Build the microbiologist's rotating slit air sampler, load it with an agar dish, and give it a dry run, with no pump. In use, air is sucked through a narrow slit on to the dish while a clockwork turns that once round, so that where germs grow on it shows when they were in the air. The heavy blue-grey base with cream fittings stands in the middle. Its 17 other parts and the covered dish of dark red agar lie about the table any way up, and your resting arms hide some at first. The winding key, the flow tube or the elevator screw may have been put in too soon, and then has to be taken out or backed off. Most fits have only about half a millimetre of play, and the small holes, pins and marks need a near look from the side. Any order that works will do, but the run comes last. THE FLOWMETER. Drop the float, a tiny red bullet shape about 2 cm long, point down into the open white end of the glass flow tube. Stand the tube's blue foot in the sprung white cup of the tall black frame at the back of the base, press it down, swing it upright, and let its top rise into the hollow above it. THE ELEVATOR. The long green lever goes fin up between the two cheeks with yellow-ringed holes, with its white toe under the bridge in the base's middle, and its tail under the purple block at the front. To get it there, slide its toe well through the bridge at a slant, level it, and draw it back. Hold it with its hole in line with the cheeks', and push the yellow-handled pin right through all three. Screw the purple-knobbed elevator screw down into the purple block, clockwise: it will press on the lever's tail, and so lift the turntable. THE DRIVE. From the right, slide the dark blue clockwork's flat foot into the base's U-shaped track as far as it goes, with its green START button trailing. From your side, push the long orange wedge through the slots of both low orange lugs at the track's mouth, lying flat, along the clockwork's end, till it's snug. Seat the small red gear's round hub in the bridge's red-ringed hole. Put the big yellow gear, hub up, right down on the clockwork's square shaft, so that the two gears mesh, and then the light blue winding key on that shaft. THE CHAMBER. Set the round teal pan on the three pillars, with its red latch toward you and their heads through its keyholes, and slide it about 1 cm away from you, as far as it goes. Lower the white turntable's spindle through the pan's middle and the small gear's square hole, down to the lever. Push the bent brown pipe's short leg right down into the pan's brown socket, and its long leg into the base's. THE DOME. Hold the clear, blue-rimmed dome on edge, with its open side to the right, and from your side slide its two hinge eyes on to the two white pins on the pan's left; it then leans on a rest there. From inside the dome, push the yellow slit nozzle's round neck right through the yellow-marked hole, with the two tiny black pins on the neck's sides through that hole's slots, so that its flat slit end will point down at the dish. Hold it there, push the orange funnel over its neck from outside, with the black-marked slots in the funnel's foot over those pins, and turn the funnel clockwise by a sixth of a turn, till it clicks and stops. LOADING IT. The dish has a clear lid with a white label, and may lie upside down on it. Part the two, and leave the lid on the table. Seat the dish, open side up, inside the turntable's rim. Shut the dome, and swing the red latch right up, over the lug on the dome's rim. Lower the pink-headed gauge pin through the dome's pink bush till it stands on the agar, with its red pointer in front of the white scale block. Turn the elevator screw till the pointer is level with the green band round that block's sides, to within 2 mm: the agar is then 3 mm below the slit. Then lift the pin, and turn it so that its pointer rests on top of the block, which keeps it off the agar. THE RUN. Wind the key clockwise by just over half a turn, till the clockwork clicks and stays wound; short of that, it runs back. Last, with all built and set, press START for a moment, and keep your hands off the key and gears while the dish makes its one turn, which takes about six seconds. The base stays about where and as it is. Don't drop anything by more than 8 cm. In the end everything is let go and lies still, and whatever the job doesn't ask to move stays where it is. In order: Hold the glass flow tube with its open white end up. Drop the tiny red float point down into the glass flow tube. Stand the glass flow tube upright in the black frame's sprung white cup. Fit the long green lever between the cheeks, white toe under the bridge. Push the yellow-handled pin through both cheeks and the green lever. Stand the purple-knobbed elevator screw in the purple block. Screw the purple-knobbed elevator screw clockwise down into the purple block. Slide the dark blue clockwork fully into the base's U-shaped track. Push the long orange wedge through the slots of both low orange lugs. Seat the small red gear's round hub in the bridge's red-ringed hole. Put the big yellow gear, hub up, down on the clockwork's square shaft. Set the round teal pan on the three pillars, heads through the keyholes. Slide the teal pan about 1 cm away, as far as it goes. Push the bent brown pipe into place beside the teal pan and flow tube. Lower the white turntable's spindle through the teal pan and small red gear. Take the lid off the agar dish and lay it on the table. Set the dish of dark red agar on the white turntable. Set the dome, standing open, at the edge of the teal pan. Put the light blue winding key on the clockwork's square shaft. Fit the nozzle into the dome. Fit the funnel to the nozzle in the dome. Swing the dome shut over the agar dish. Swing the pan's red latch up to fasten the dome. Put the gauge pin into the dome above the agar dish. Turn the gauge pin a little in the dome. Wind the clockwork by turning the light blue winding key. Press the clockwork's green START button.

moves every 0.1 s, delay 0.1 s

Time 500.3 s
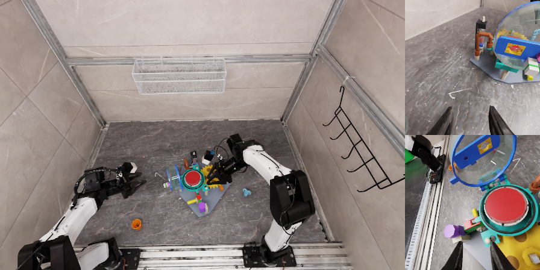C550 R508687338426564480506536593033 L435691344572544554560500420039

R589534497502518446490
R589531498502519447495
R589526500504519448500
R578522501505518455500
